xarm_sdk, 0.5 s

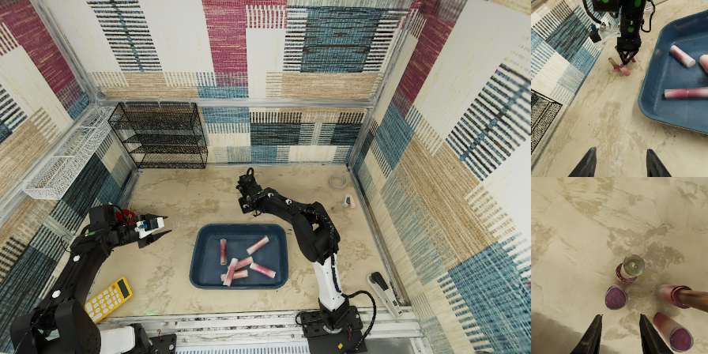R 470 -72 74, 55 15 -82, 29 -96 2, 35. L 328 224 199, 45 -77 -45, -85 -21 -49, 45. Camera -116 -48 911, 65 -10 -75, -14 -99 2
right.set_servo_cartesian([470.0, -72.2, 74.4, 178.4, -34.9, 17.7])
right.set_gripper_position(321)
left.set_servo_cartesian([328.3, 223.6, 198.9, -132.8, -48.0, -115.1])
left.set_gripper_position(409)

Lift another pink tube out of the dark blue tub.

right.set_servo_cartesian([422.8, -61.6, 148.7, 170.8, -32.3, 40.5])
right.set_gripper_position(328)
left.set_servo_cartesian([325.1, 221.2, 201.2, -130.5, -48.6, -118.1])
left.set_gripper_position(403)
